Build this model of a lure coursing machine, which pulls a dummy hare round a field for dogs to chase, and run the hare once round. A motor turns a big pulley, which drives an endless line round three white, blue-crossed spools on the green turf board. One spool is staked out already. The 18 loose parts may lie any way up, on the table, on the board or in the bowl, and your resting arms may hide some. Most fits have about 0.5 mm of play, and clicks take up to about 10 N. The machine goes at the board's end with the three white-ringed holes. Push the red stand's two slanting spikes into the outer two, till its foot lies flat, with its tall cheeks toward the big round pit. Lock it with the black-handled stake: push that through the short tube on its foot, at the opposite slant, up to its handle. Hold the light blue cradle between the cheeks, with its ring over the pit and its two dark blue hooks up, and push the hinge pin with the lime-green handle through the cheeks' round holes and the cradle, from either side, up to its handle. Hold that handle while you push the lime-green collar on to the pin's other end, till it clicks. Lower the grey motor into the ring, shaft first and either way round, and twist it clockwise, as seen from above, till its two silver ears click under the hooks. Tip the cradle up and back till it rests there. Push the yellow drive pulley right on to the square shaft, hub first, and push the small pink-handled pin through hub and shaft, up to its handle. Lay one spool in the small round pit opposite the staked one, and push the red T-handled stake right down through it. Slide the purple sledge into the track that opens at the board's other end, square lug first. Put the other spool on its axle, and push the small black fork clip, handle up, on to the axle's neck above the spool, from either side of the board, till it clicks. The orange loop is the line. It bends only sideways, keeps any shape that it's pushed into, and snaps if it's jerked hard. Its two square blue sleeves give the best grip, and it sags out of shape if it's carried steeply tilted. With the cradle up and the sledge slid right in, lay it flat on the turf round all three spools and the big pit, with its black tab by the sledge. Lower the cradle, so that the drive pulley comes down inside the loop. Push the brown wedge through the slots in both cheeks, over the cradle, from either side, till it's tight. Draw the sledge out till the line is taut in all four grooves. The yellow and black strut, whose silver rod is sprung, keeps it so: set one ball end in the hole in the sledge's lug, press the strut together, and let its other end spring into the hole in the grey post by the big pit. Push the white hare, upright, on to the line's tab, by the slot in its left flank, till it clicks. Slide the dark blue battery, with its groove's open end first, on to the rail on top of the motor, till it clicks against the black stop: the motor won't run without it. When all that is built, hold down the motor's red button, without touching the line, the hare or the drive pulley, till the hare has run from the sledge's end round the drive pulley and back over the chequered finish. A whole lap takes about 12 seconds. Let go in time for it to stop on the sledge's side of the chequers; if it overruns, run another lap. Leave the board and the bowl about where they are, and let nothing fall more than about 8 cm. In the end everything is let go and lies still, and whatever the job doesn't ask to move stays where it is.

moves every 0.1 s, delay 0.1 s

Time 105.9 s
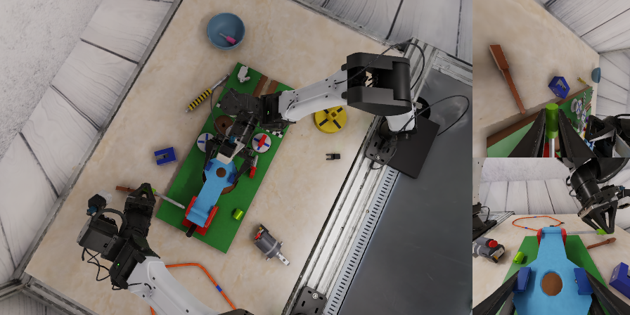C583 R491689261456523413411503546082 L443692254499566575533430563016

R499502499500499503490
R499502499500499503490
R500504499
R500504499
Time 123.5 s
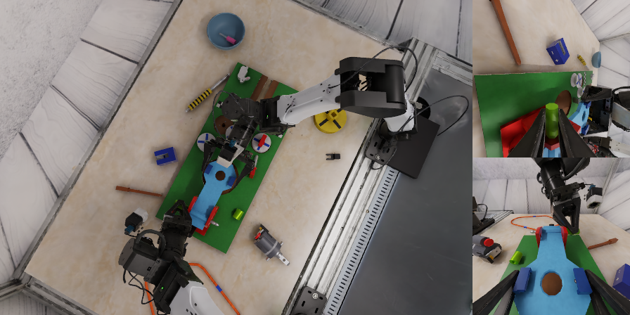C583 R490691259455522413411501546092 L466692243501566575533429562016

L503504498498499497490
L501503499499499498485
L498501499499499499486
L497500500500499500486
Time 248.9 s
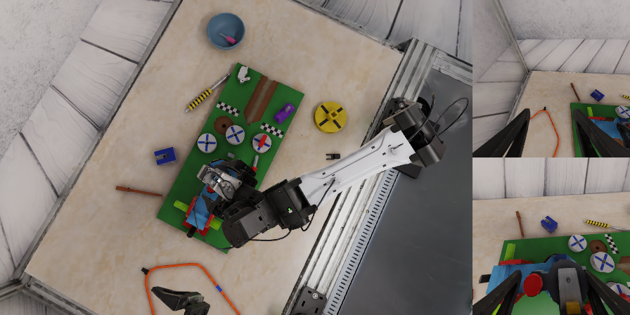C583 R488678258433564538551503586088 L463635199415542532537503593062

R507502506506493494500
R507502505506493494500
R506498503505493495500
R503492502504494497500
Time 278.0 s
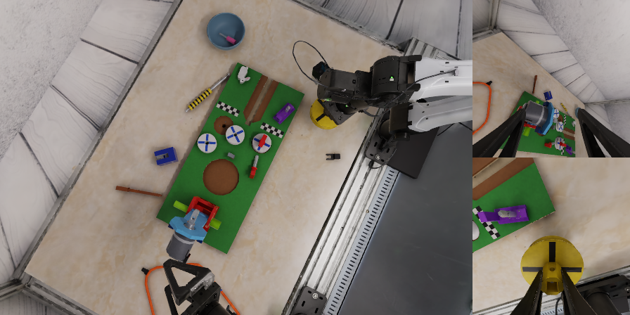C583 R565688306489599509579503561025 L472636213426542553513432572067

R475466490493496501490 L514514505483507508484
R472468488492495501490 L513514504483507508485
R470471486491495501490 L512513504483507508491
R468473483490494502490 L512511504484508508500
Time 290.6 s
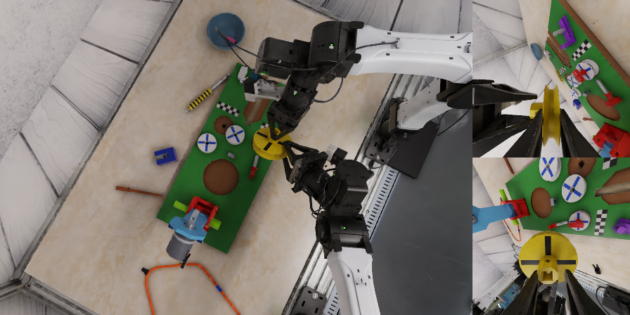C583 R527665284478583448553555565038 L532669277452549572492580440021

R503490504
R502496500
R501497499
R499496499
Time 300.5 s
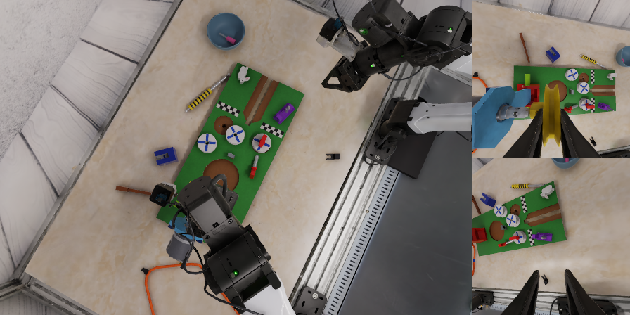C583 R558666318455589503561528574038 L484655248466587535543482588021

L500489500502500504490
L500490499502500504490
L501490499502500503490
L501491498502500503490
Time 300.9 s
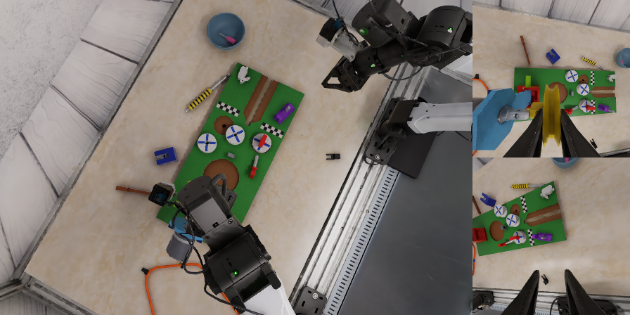C583 R558666318455589503561528574038 L483655249464587535543482588021

L502491498
L502493498
L501497500
hold
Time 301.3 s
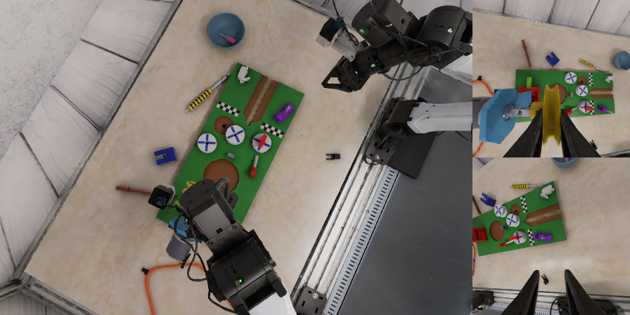C583 R558666318455589503561528574038 L483652248461585537544482588021

L501503501
L502503501
L502502502
L501502502
L501501501
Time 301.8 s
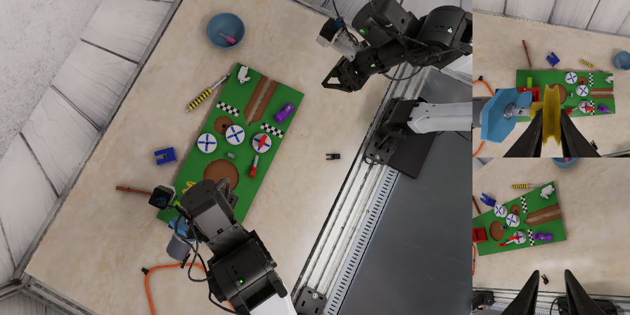C583 R558666318455589503561528574038 L483652248461585536544482588021

hold
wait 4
L499501499
L498502498
L497502496
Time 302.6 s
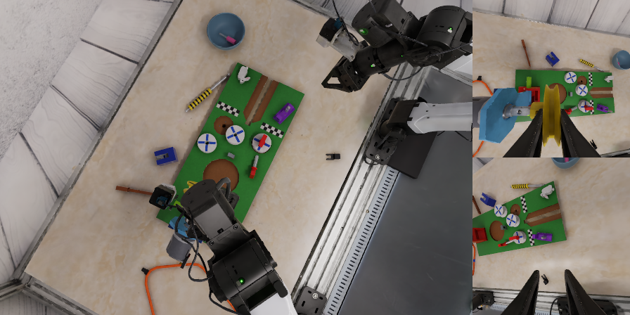C583 R558666318455589503561528574038 L483652248462585537544482588021

L497503495
L497503494
L496501492
L495498493
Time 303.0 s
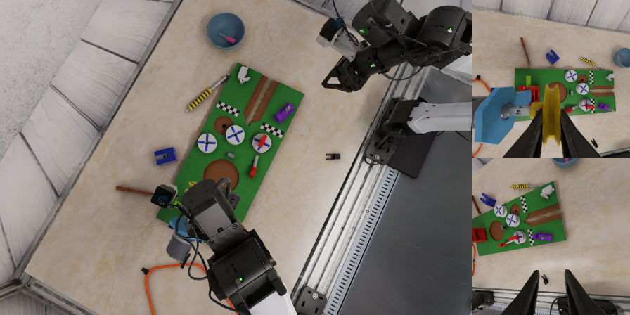C583 R558666318455589503561528574038 L484654248463586536545482588021

L495496493
L495495493
L495495493
L495495493
L495495493
L495496493
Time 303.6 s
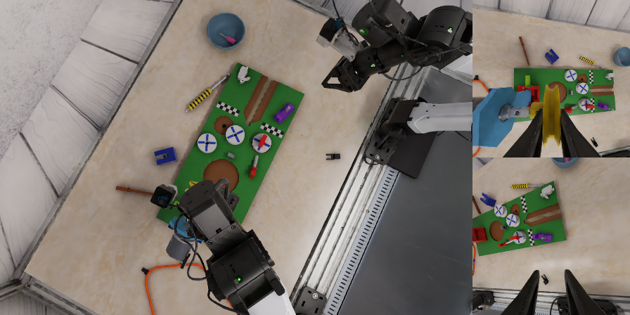C583 R558666318455589503561528574038 L483654248464586537545481587021

L496497495
L498499497
L498500498
L499501498
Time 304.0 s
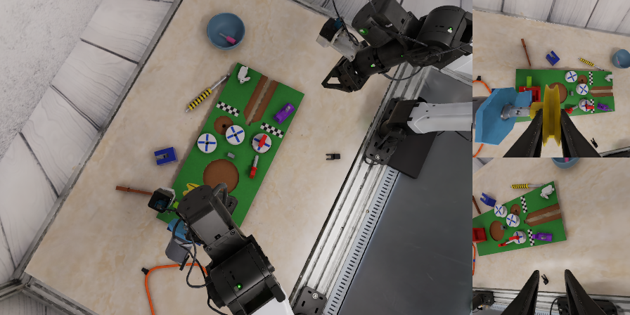C583 R558666318455589503561528574038 L483653247463585538545481587021

L499501498
L499501498
L499501499
L499501499
L499501499
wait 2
L497501496
L496502493
L495503490
L495503488
L494505485
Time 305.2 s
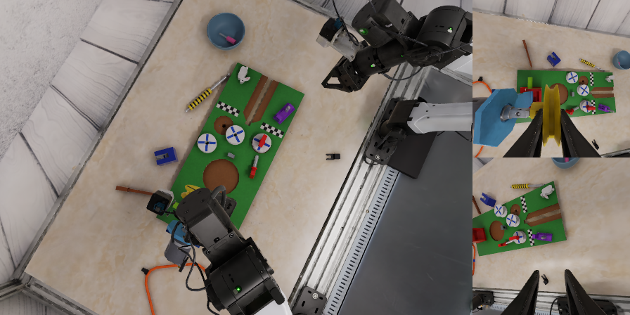C583 R558666318455589503561528574038 L482653246462584538545480587021

L492506481497499500490
L492507482495499500490
L491509479493497500490
L491510477491496500490
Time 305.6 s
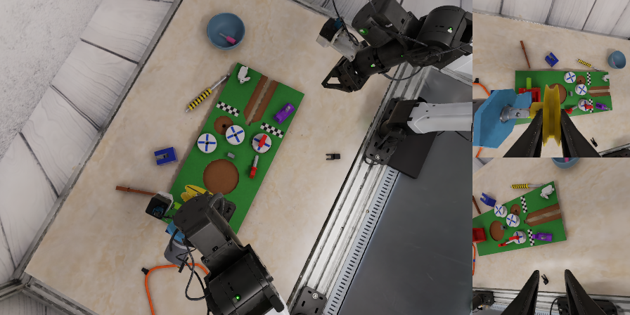C583 R558666318455589503561528574038 L482652245463583542546477586021

L490511474490495501490
L489512472488494501490
L488513470487493501490
L487514468487493501490
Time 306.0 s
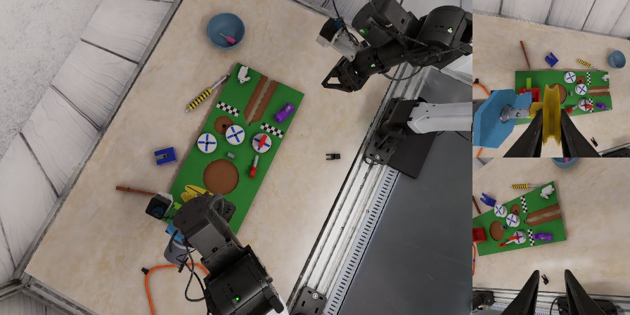C583 R558666318455589503561528574038 L482652245463583542547477585021

L487514468487493501490
L487513469487493501490
L488513469487493501490
L488513469487493501490
L487513470487493501490
L487513470487493501490
L487513470487493501490
L487513470487493501490
L490511476490494501490
L491508481492495500490
L493507484494496500490
L494506486494497500490
L495505489495497500490
L496504491496498500490
L497503493497498500490
L499502496498499499490
L500501498499500499490
L500501498
L499501498
L499501497
L499501497
L499501497
L499501497
L499501497
L499501498
L501501500498498500490
L502501502496497500490
L503501505496497500490
L504503508495497500490
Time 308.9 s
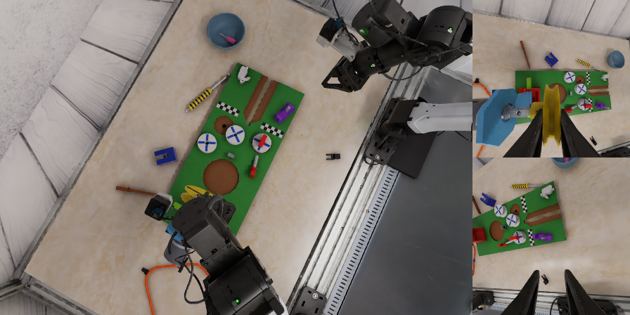C583 R558666318455589503561528574038 L482651245463583542546477586021

L504505509496497500490
L506505513
L507503516
L508502519
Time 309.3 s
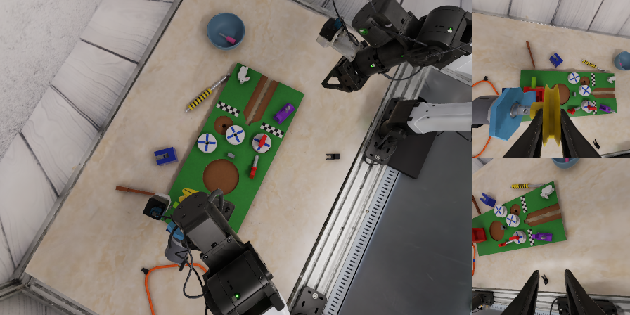C583 R558666318455589503561528574038 L481651244461585536543482588021

L508502518
L507502516
L507501515
L507500514
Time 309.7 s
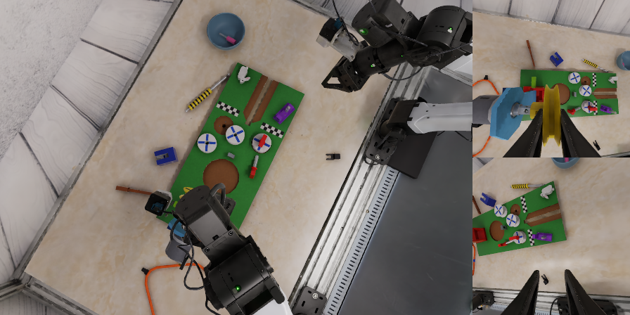C583 R558666318455589503561528574038 L481652245461585534543484589021

L507500514
L507500514
L506500514
L504499511
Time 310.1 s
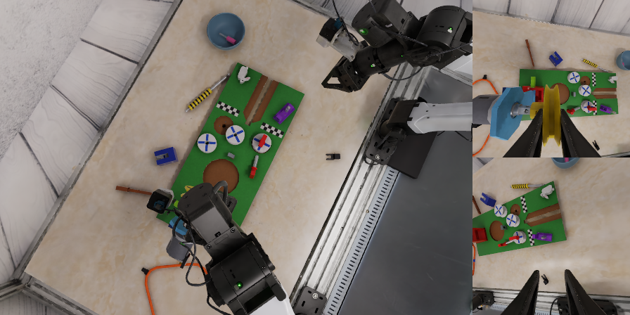C583 R558666318455589503561528574038 L482652246461585534543484589021

L503499509
L502499507
L500499505
L500499504
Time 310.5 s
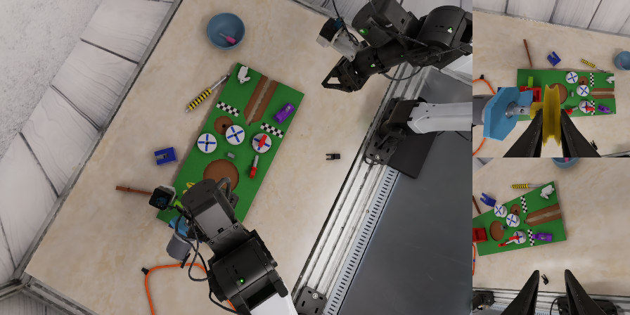C583 R558666318455589503561528574038 L483652248461585535543483589021

L500499503
hold
hold
hold
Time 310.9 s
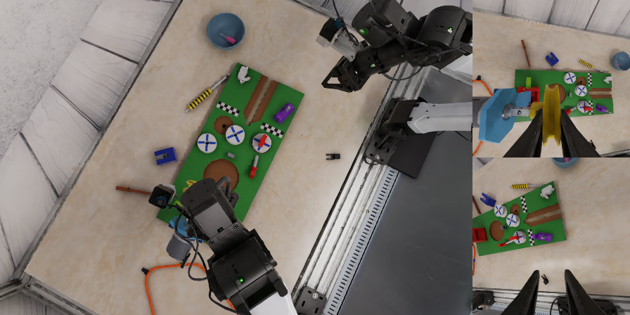C583 R558666318455589503561528574038 L483652249462585537543481588021

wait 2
L500500499499502499490
L501499499499503497490
L502499499499503497490
L503501497498503497490
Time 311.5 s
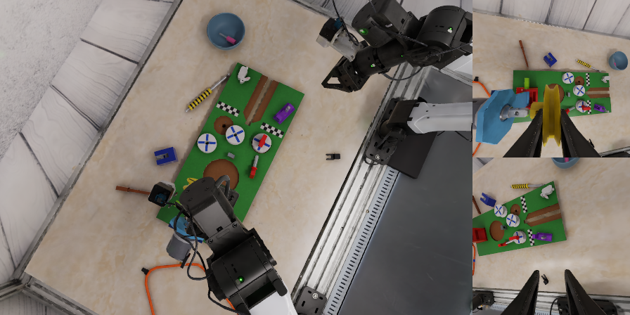C583 R558666318455589503561528574038 L483651250463584539545480587021

L502504494497501498490
L500505492497501498490
L499505491
L498504490
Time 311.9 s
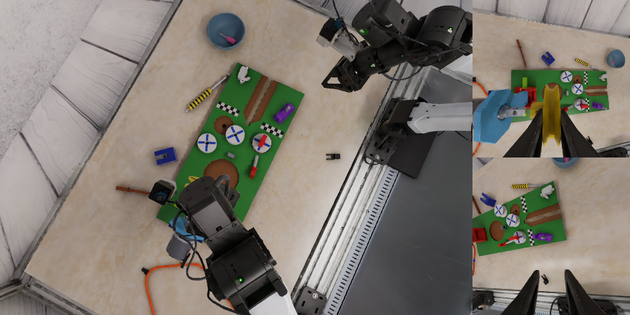C583 R558666318455589503561528574038 L484651250465585540546479586021

L498505490
L499505489
L499505489
L499506488
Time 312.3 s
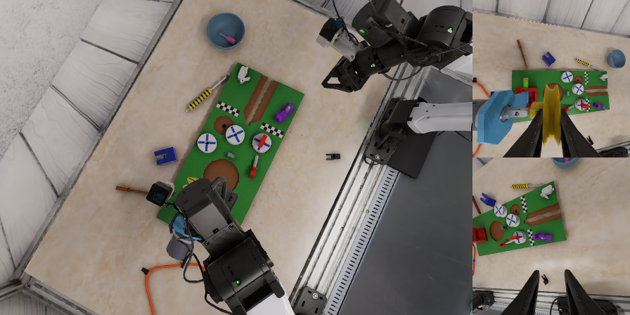C583 R558666318455589503561528574038 L483651250465585540546479586021

L500506489
L501506490
L502504491
L502503491
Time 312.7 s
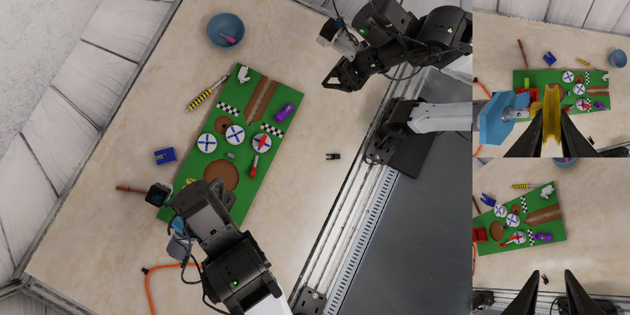C583 R558666318455589503561528574038 L482651249465585539546479586021

L501504491
L501501492
L501498493
L501496494
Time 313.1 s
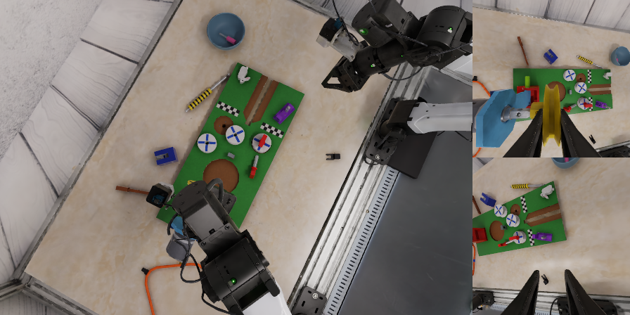C583 R558666318455589503561528574038 L483653248466586538546480586021

L500497495
L499499496
L499501498
hold
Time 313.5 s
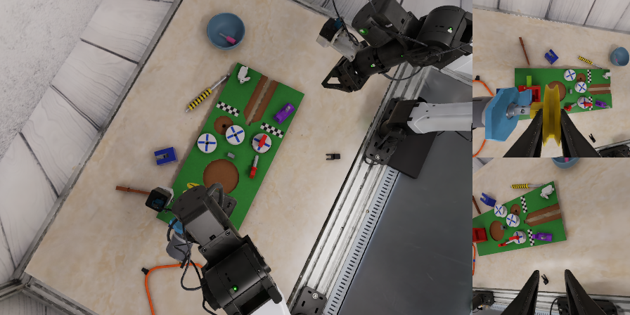C583 R558666318455589503561528574038 L483652247466586538546480586021

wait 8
L499502498
L497502496
L497502494
L496503491500500501490
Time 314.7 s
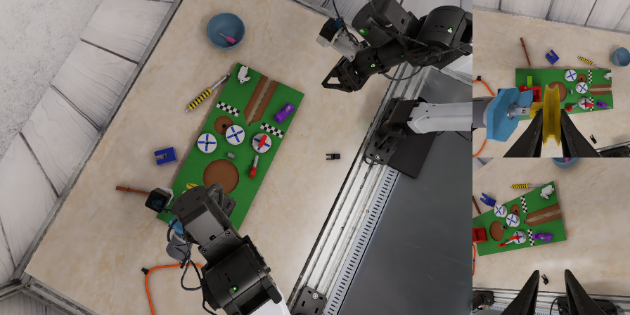C583 R558666318455589503561528574038 L482652247465586538546480587021

L495503489
L493504487
L494504488
L495503490
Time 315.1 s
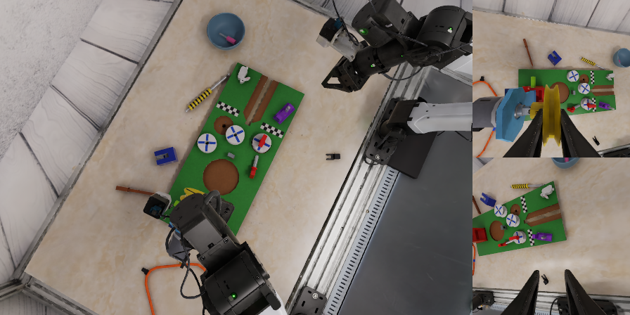C583 R558666318455589503561528574038 L481653244464585538546481587021

L497502493
L498502494
L497502493
L498502493
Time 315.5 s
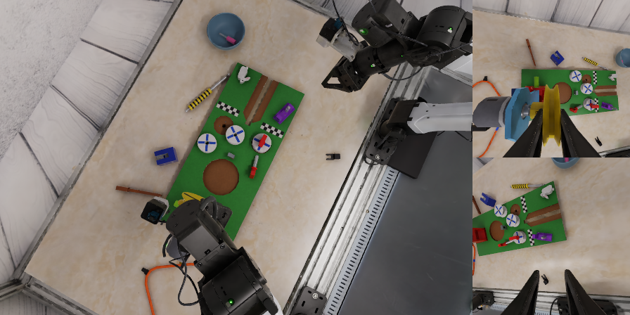C583 R558666318455589503561528574038 L480653242463585538546481587021

L498502494
L498502495
L498503495
L498503495
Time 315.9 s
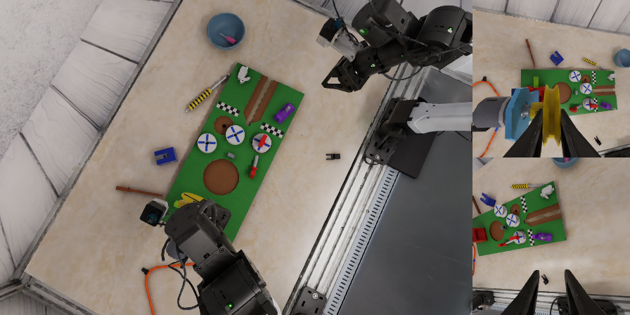C583 R558666318455589503561528574038 L480653241464585539546480587021

L498503495
L498503495
L499503496
L499503497
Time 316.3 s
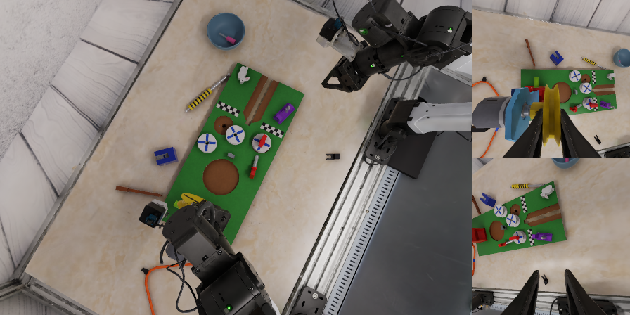C583 R558666318455589503561528574038 L480653241465585539546479586021

L499502498
L499502498
L499502498
L499502498
L499502498
L499502498
L499502498
L500502498
L497499499501497503490
L494496499503496507490
L495495499505495510490
L497495499506495513490
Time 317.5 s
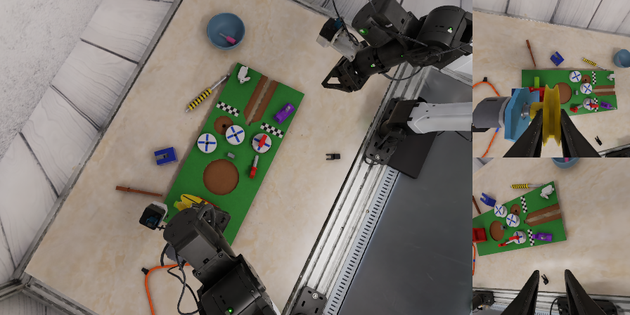C583 R558666318455589503561528574038 L479653240463584540546479586021

L498496500506495514490
L498496501506495515490
L498496501506495515490
L498496501506495516490
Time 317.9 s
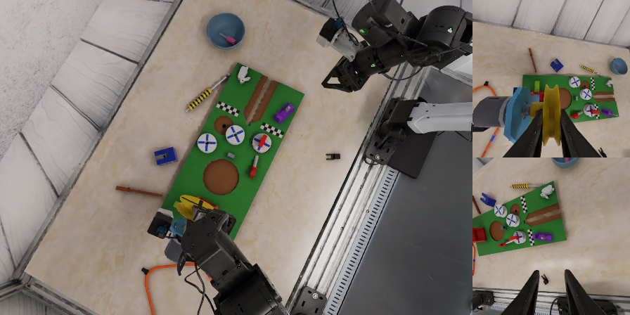C583 R558666318455589503561528574038 L480652239452576544545478586021

L499496501506495516490
L499496501506494515490
L499495500506494515490
L499495500507495515490
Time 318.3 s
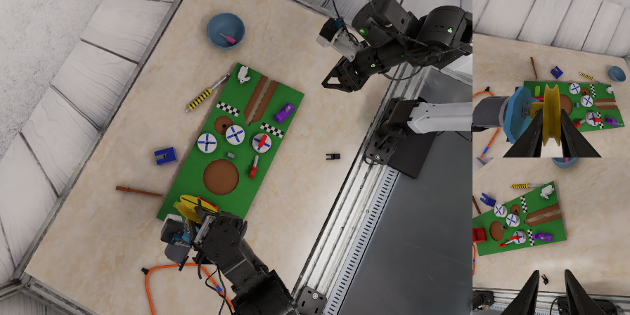C583 R558666318455589503561528574038 L481652239441566547545479587021

L500497500506496513490
L501499500504496511490
L502501500503497509490
L500502500502497507490
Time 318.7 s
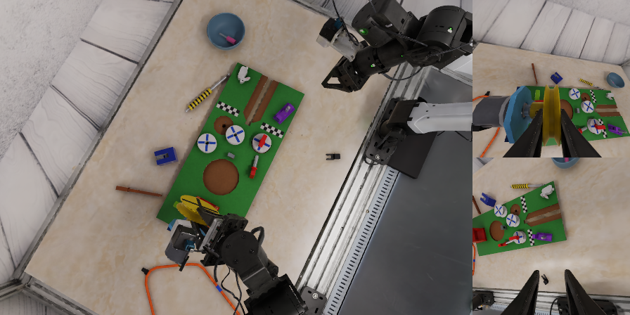C583 R558666318455589503561528574038 L483652238434557549545479587021

L498502500501497506490
L496502501500497504490
L496502501500497503490
L497502500500498503490
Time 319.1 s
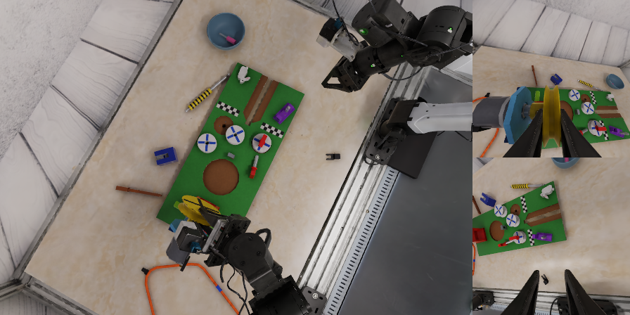C583 R558666318455589503561528574038 L483652238432555549546479586021

L497502500500498503490
L497502501500498503490
L497502501500498503490
L497502501500498503490
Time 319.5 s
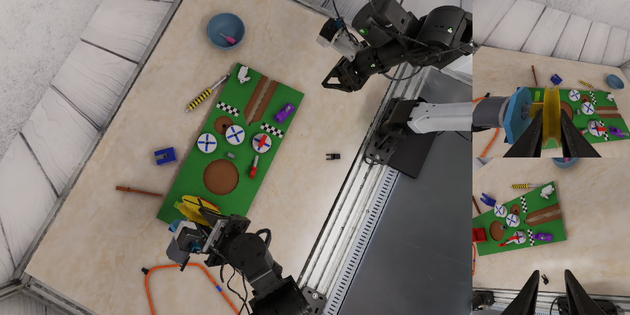C583 R558666318455589503561528574038 L483652238432554549546479586021

L499499500500499501490
L500496499500500500490
L500496499
L500496499
L500496499
L500496499
L500496499
L500496499
L499496498
L499496498
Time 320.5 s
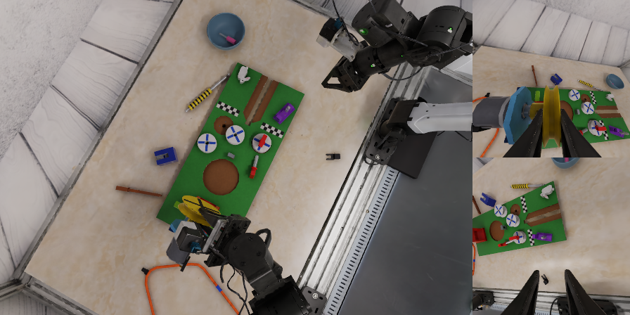C583 R558666318455589503561528574038 L483652238432555549546479586021

L499497498
L499497497
L499497497
L499497498
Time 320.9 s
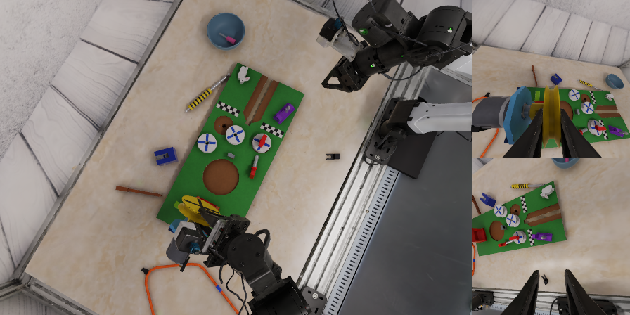C583 R558666318455589503561528574038 L483652238433555550546478586021

L500497498
L500497498
L500497498
L500497498
L499497498
L499497498
L500499500
L500500501500500500490
L500500501500500500514
L500500501500500500513
L500500501500500500511
L503499505
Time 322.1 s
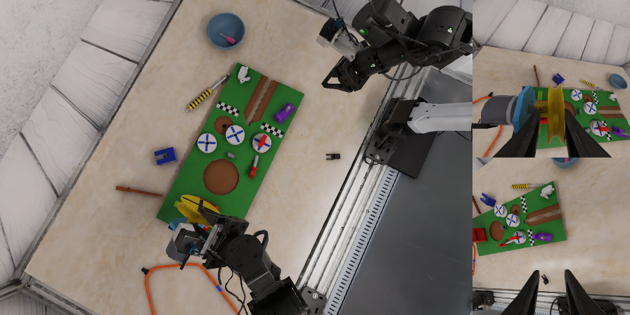C583 R558666318455589503561528574038 L482652237432555548545480587033

L503499506502501499500
L503499506502501499500
L503499506502501499500
L503499506
L502499505
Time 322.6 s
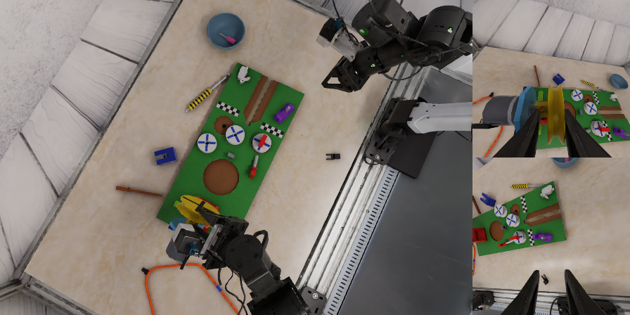C583 R558666318455589503561528574038 L482652237432555548545481587033

L501499504
L501499504
L501499504
L500499504
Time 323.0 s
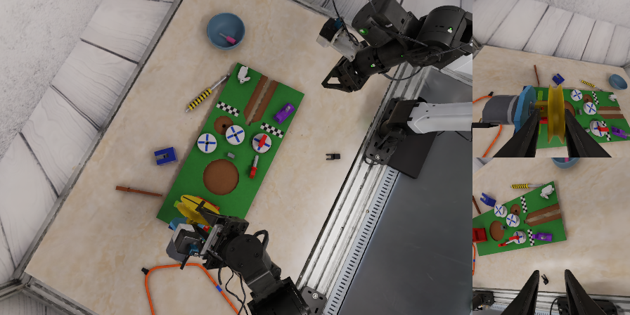C583 R558666318455589503561528574038 L482652237432556548544480587033

L500499503
L500499502
L500499502
L500499502
L500499502
L500499502
L500499502
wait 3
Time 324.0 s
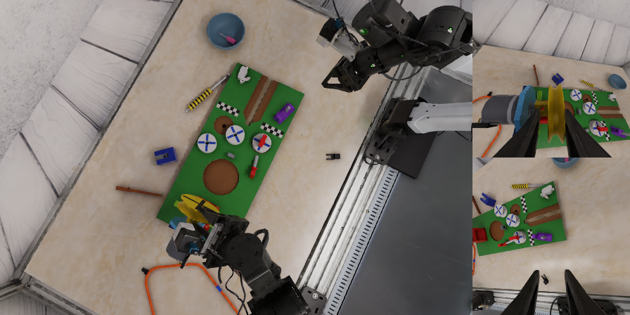C583 R558666318455589503561528574038 L482652237432556548545479587033

L499499500
L499500499
L499501498
L499502498
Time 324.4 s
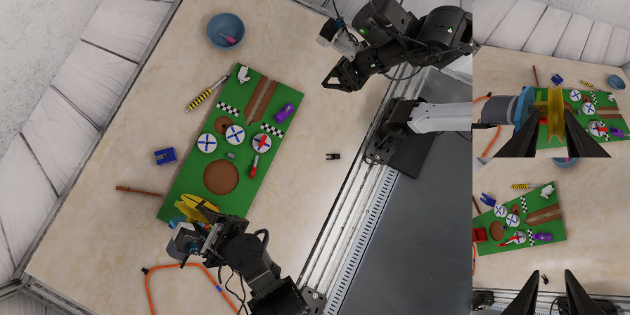C583 R558666318455589503561528574038 L482652238432555549545479587033

L499503497
L499504497
L499505495
L498506494
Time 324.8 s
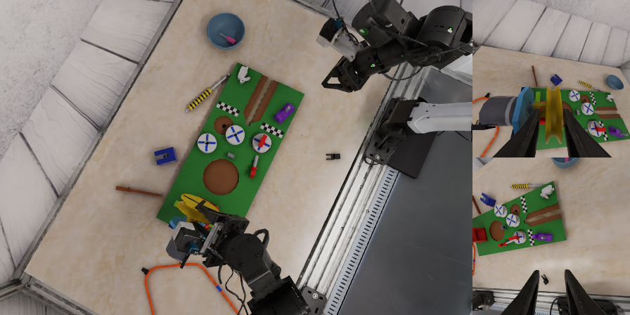C583 R558666318455589503561528574038 L482652238432555550546478586033

L498506493
L498505493
L499504494
L499504494
